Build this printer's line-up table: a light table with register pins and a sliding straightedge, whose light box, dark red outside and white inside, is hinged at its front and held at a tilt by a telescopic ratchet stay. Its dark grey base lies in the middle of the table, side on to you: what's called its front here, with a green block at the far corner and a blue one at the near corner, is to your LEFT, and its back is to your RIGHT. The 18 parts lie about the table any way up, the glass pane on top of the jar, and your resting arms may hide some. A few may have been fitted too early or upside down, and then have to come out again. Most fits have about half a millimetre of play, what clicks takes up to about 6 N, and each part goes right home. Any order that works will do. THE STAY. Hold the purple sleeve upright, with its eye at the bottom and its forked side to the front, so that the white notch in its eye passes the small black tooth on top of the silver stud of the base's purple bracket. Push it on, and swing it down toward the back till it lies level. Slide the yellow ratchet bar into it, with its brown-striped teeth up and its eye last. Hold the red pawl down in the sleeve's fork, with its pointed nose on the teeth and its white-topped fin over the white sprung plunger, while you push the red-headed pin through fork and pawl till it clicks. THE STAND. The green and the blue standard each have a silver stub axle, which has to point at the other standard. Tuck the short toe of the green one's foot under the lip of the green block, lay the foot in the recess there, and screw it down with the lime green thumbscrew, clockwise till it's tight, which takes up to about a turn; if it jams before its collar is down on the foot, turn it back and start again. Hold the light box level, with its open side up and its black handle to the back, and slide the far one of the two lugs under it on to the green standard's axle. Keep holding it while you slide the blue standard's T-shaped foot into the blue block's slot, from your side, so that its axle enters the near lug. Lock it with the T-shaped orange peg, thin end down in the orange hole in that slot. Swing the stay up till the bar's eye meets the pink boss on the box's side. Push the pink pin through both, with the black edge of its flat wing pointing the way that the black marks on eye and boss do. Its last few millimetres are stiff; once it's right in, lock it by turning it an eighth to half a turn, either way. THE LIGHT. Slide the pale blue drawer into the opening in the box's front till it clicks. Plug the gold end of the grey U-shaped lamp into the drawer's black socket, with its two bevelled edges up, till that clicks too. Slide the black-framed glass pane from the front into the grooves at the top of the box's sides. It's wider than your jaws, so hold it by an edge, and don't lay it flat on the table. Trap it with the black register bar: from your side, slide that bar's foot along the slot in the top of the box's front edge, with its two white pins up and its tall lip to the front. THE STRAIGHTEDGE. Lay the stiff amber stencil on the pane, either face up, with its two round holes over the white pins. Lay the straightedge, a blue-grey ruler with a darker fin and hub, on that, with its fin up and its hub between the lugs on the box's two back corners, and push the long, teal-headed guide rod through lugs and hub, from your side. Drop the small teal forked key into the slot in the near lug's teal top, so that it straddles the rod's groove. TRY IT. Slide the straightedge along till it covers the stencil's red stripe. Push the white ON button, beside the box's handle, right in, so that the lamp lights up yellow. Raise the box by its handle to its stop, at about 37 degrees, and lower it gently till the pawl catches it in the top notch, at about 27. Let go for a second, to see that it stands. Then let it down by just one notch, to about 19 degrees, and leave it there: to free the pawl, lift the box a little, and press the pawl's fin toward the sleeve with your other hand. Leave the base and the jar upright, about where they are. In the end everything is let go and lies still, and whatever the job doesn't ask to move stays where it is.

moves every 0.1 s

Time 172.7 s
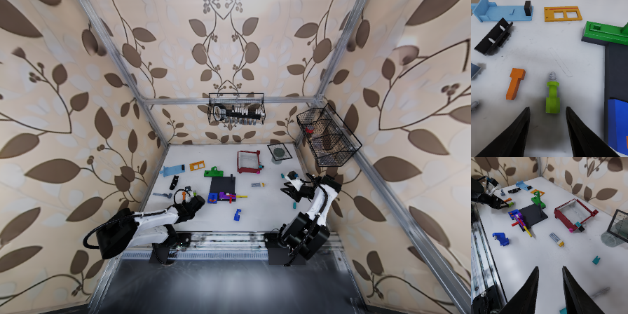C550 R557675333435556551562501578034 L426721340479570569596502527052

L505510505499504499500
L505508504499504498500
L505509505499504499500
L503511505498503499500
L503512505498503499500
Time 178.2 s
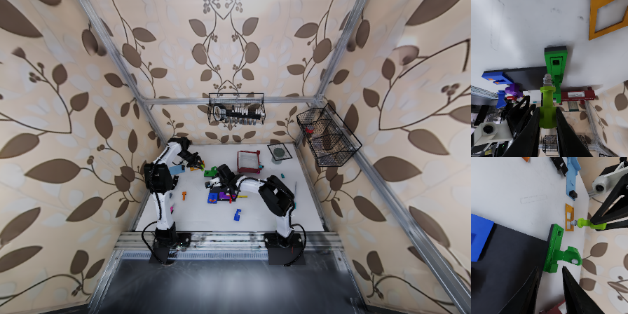C550 R463707367443565551480429568034 L441698386560579492512501599021

R491479515509502506500 L514528520498489483490
R492481513508502505500 L511519515501494487490
R493483512507502504500 L507509511502497491490
R495489508505501503500 L505504508502498492490
R497495504502500502500 L503500505501498493490
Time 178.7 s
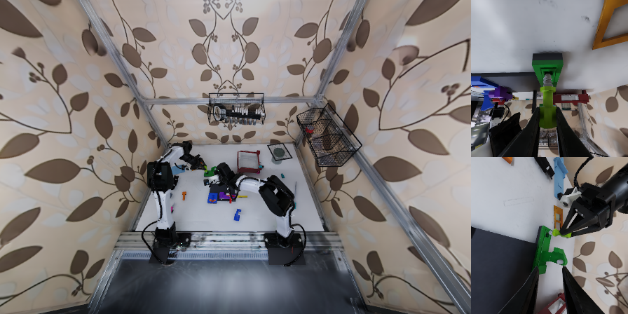C550 R461701370441558556485424563034 L443705389567574496506500600021

L503499502500498494490
R500503499 L502498501500499494490
R500503499 L502498501499499494490
R500503499 L501498501500499495490
R500503499 L501499500500500497490
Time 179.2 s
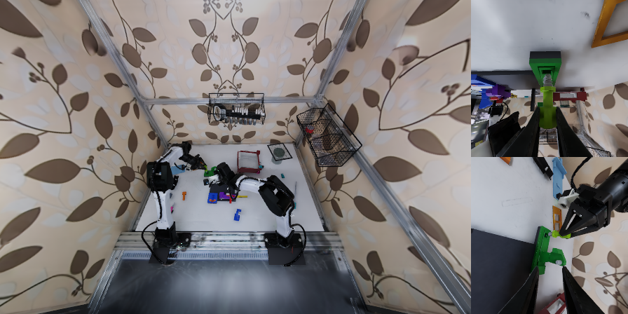C550 R461701370441557556485423562034 L443705390570571497504500600022

R501502499
hold
hold
hold
hold
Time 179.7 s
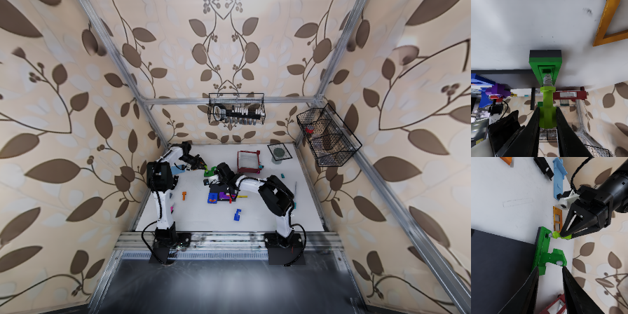C550 R461702370440558556485424563034 L444705390571570497504500600022

L502500499
L504500498
L504503498
L502505499
L502503500
L502501500
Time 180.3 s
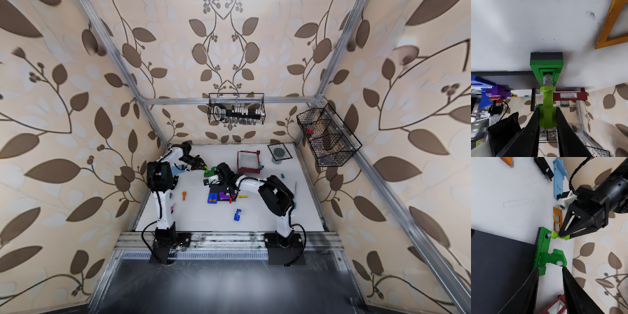C550 R460702370440558556485424563034 L444706390571570497504500600022

hold
hold
hold
hold
hold
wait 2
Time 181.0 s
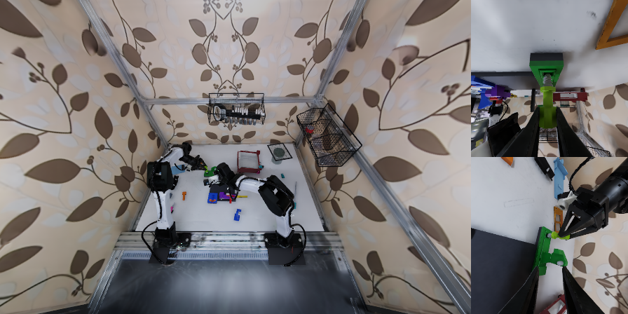C550 R461702370440558555484424563034 L444706390571570497504500600022

hold
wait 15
L500500501
L500501501
L500503501
L500504500
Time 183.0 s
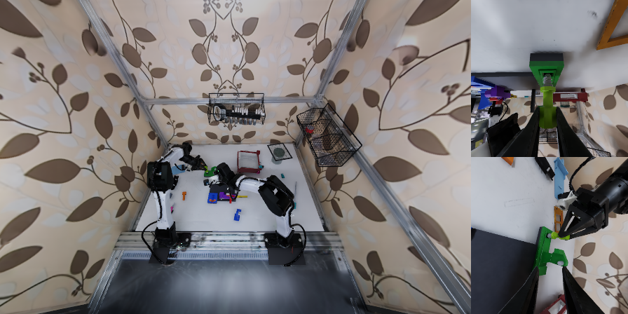C550 R461702370440558555484424563034 L444707390571571497504500600022

L500505500
L500505501
L500504502
L500505501500500499490
L500505501
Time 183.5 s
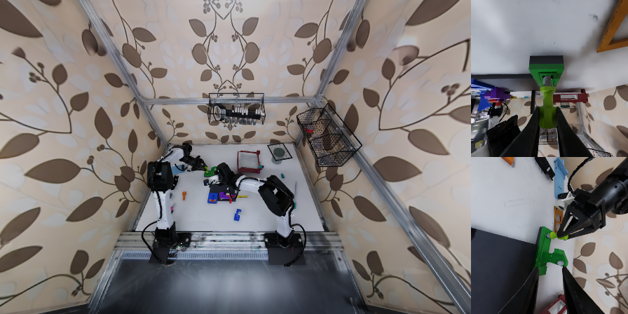C550 R461702370440558555484424563034 L444708390571571497504500600022

L500504500
L500503501
L500503501
L500503501
L500503501
L500503501
L500503501
L500503500
L500503500
L500503500
L501503500
L501502500
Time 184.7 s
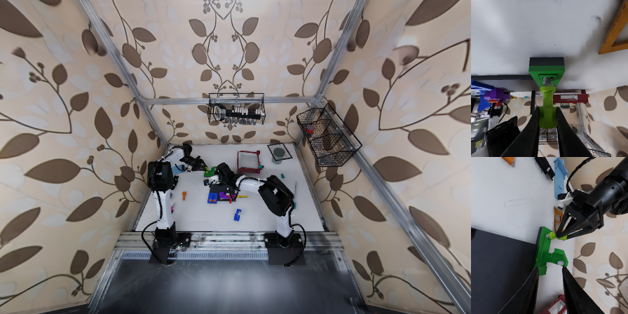C550 R461702370440558555484424563034 L444709390571570497504501600022

hold
hold
L499501500
L499503500
L499505500500500501490
L500508499
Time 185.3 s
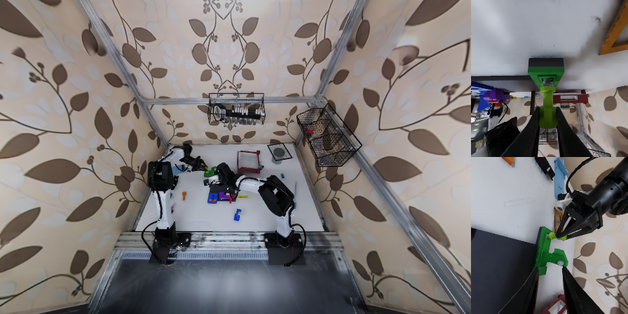C550 R461702370440558555484424563034 L444709390571570497504500600022

L499507498
L499506498
L499505499
L499505498
L499505499
L499505498
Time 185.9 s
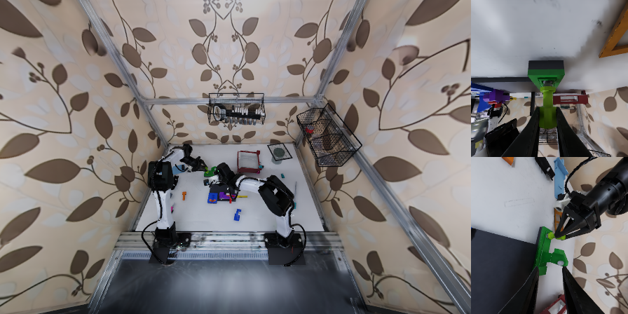C550 R461702370440558555484424563034 L444710390571570497504500600022

L499504499
L499503499
L498503499
L498503499
R510491505496506502500 L499501499499500501527
R520481511492511504500 L500499499500500500527
R535467519486520507500 L500499500500500500523
R547456528481527510500 L501498500
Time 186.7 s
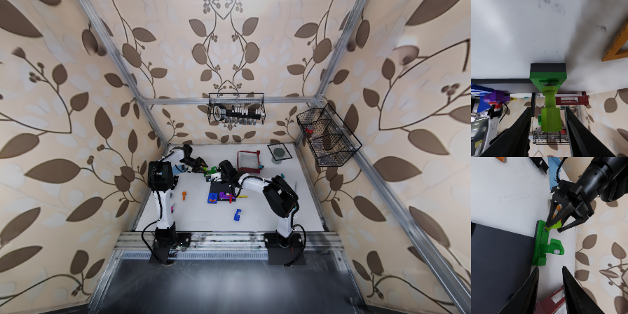C550 R467696373445561557494429570034 L444711389571570496504501600048

R556452533477533513500 L497492502
R562456531474537515500 L492488501
R566473528471539516500 L489481501500500501500
R566486525469540517500 L486475501500501503500
R566504524468541518500 L488471502499501509500
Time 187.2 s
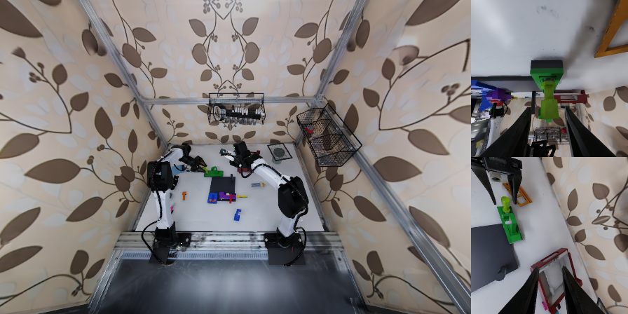C550 R492678388461566564544452576034 L442707390570571497505500600048

R564515524469542520500 L491471499497502515500
R561534525471542520500 L496475495495502522500
R559550526471542521500 L500479491493501528500
R555563526473541520500 L504490488493500537500
R551565527477540520500 L503498488495498545500
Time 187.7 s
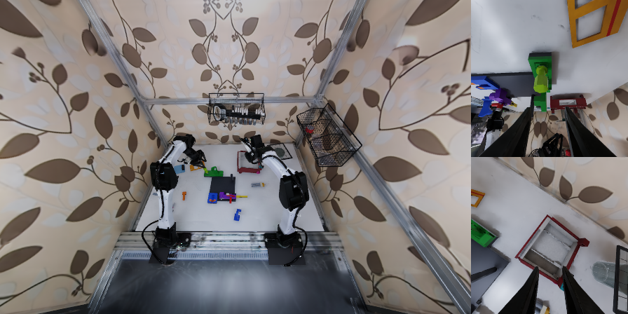C550 R518687400479578558587488547034 L443699393546589496508500600048

R547564527481539519500 L498511488499496547500
R544564528484538519500 L492520491503494547500
R536559526488533517500 L485515494503494534500
R531553524490529515500 L482506500503494522500
R516534518495518510500 L483499504503495511500
